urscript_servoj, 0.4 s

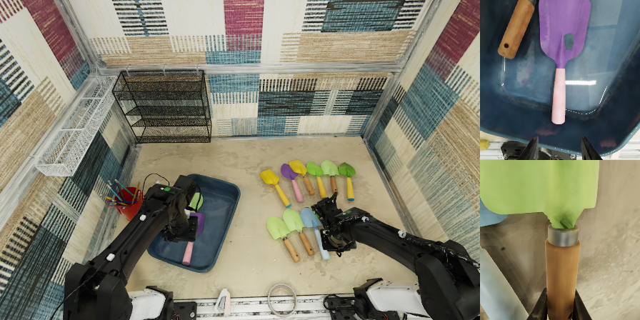R joints 24 75 37 -49 17 28, 195 -270 28, 14 -25 -96, -8 -97 24, 23. L joints -19 75 61 -76 0 -16, 193 242 123, -2 1 -100, -4 -100 -1, 43. Camera -116 64 876, 64 -1 -77, -3 -100 -1
servoj([0.4275, 1.3044, 0.6412, -0.8602, 0.2989, 0.4818]) # right
rq_move(194) # right
servoj([-0.3274, 1.3064, 1.0595, -1.3314, -0.0073, -0.2766]) # left
rq_move(138) # left

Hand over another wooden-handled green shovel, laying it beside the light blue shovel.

servoj([0.4286, 1.3111, 0.6429, -0.9050, 0.3334, 0.4978]) # right
rq_move(255) # right
rq_move(135) # left
